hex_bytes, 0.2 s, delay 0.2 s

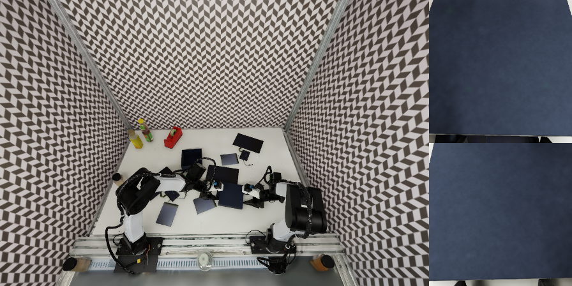R 154 862 324, -76 64 13, 19 3 98, 49. L 0 863 350, 76 64 -10, -16 4 -99, 50. Camera 880, -1 77 64, 100 2 0

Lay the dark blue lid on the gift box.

8A37C57C383C88F7FF7B383C8207C77EC8328287AE
